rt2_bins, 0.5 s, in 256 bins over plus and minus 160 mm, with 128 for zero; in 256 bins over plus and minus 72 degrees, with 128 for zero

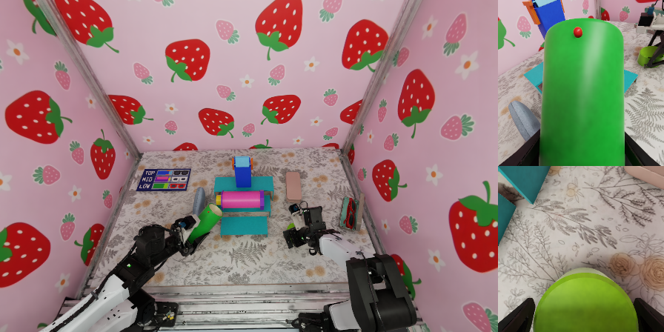R 312 -213 29, 46 24 -86, 45 -90 -1, 96. L 244 146 172, 72 -58 -38, -67 -72 -18, 66. Camera -77 -64 900, 64 6 -76, 7 -100 -2

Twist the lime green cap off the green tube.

0 116 123 141 127 130 129 0 128 128 128 128 128 128 191
